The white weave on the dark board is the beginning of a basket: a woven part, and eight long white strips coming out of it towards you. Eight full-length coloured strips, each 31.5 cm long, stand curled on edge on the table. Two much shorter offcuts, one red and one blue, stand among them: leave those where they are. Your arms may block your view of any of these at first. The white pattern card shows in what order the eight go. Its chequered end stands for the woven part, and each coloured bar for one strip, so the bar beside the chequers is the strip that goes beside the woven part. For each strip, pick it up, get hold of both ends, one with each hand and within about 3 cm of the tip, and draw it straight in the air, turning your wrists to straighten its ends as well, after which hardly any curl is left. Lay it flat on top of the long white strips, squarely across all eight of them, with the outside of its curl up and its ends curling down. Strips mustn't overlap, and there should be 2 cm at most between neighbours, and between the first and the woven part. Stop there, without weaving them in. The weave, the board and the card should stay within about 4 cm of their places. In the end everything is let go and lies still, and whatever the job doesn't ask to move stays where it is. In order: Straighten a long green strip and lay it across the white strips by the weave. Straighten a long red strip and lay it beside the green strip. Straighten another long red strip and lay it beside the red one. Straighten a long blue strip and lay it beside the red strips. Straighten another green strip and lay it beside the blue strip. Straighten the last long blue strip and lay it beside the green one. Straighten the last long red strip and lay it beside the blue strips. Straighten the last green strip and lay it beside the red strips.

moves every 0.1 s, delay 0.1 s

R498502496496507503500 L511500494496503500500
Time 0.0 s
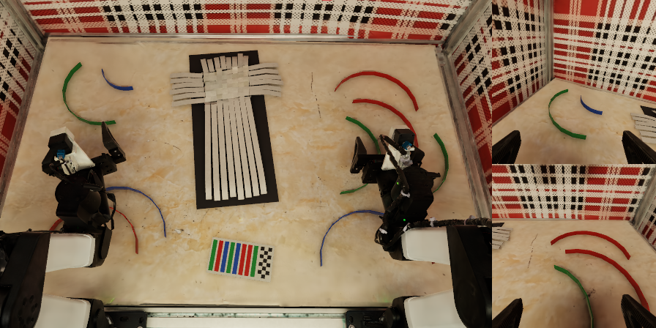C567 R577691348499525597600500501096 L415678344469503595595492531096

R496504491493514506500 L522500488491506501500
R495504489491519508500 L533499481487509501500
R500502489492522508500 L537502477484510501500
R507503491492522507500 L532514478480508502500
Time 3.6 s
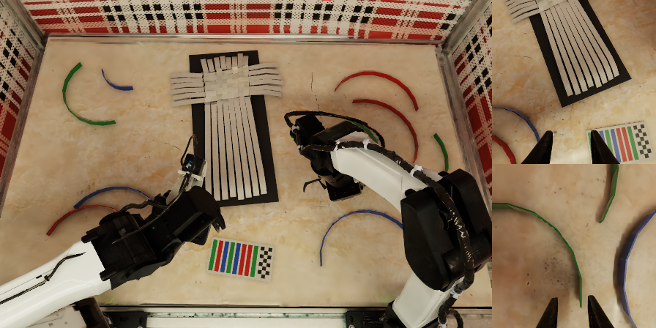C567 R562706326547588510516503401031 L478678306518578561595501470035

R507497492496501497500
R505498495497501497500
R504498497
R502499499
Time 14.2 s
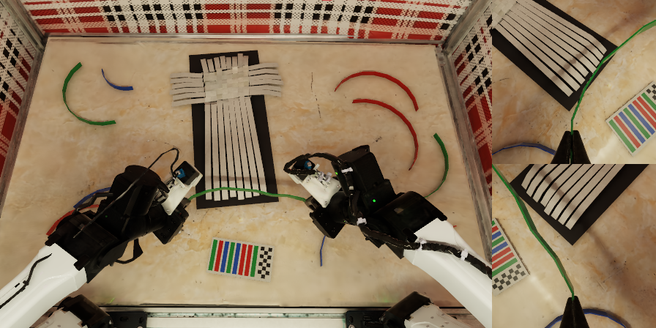C567 R534688308456585531559501581001 L471687308548576544564503424001

R508515493500470494500 L495514489498534505500
R510514493499470493500 L492512489498534505500
R512513494499470492500 L490510491498533506500
R515514493498470491500 L488510491498532507500
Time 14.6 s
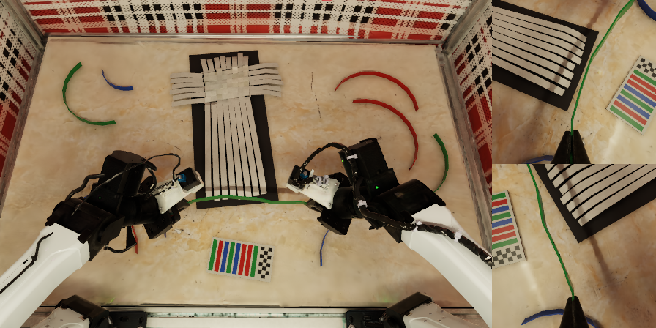C567 R534690309452586519534497594001 L471691308557577528539504408001

R518517490497470490500 L486512490498532507500
R520518487496471489500 L484512488497532508500
R522519485495471488500 L482513487496531509500
R530522484494481484500 L477516486496521512500
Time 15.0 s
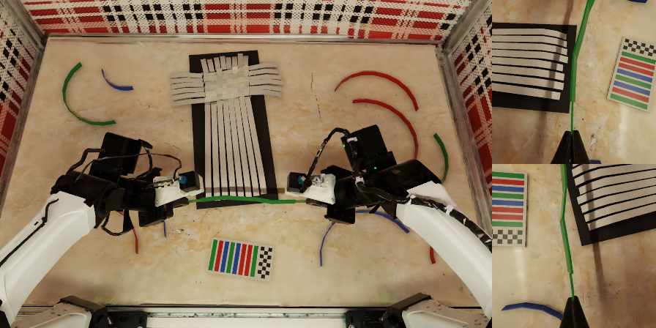C567 R535691310451587508505493600001 L470693310561578510509506401001

R537525483493491481500 L471519485495511514500
R545528481492504478500 L464523484495498516500
R554532481492514475500 L456528487494487519500
R554532481491516474500 L456528487493485519500
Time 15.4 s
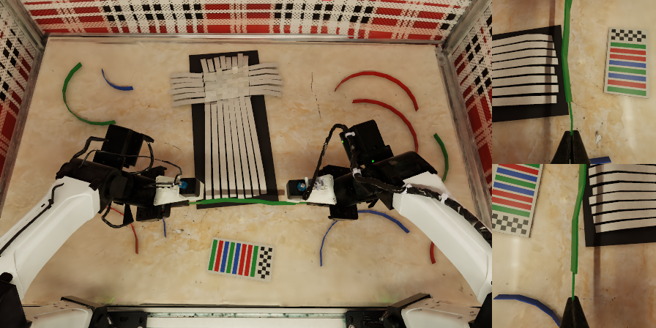C567 R535693310451587506496491600001 L470694309562578506498509400001

R553529482491515474500 L456525490493486520500
R548527497495512476500 L456523505496487520500
R543527512498510478500 L456523517499487519500
R543528511498510478500 L456523515498488519500
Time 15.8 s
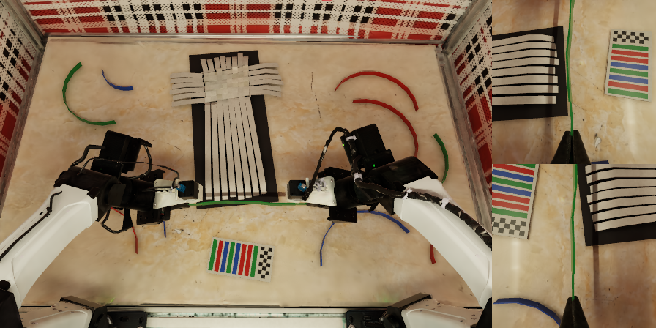C567 R535693311451587509500490599001 L470694310564576510502512401001

R539527520500509480500 L457521521500489518500
R535524527503509482500 L460517528503489517500
R531522536505508484500 L461515536506490516500
R527521540506507486500 L463514540508491514500
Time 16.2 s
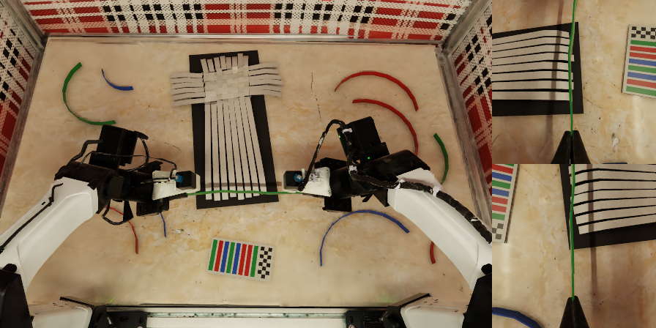C567 R533695319450586514501484599001 L468696317563576516506516401001

R523520542507506488500 L466512542509492513500
R520518544509505490500 L469510543510492511500
R522517531506506489500 L471509532507493511500
R518514532506505491500 L474507532508494509500
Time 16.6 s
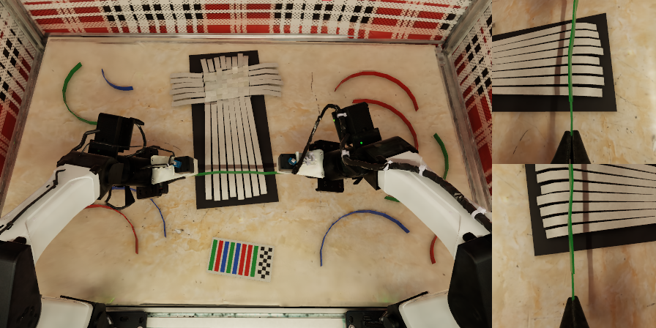C567 R531696331450584522501475597001 L466697328562574525508525404001

R513512535507504493500 L477505535509494507500
R507512543509502496500 L479504542510495506500
R510512533507503496500 L481503533508495506500
R504509533508501498500 L485501533509497505500
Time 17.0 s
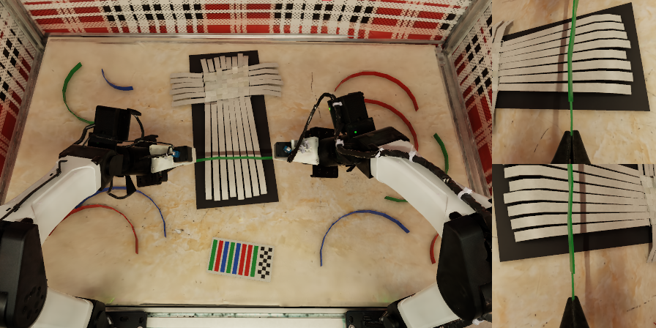C567 R530697340450582528500468595001 L465698336562573531509532406001

R498506535509499500500 L489498535511498503500
R491505543511498501500 L492498542513499501500
R493505532508498501500 L493497532510500501500
R494506533509498501500 L493498533511500501500
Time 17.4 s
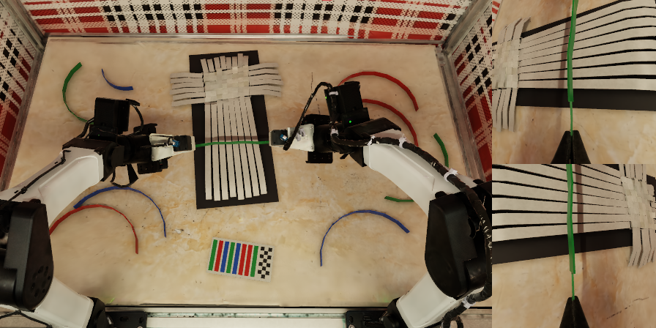C567 R528698352450579535500459591001 L463700347560570539511541409001

R494508537510498502500 L492499537512500501500
R492511545512498502500 L491502545514499501500
R493510533509498502500 L493501534511500501500
R493509534510498502500 L493501535512500501500
